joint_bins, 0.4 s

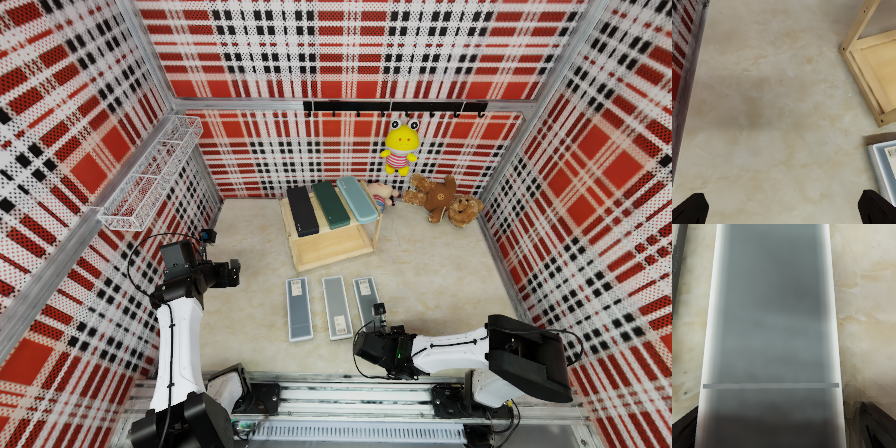R joints 72 90 32 -12 35 54, 175 -75 17, 62 7 -78, 17 -98 5, 86. L joints 24 59 52 -41 16 17, 288 379 210, 69 0 -72, 1 -100 1, 86. Camera -106 52 882, 64 1 -77, 2 -100 0

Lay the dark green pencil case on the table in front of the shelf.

123 93 159 70 124 119 254 128 128 128 128 128 128 254
